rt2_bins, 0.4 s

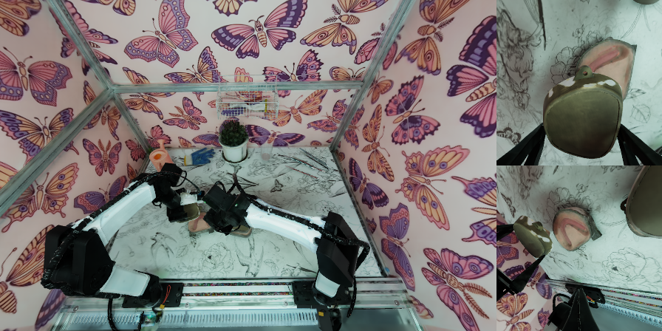R 206 91 145, 12 52 -85, -47 -72 -51, 0. L 285 226 104, 9 -13 -99, -97 -25 -5, 82. Camera -49 -48 798, 64 0 -77, -1 -100 -1

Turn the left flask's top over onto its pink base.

0 126 127 129 122 122 129 255 128 129 127 136 133 130 95
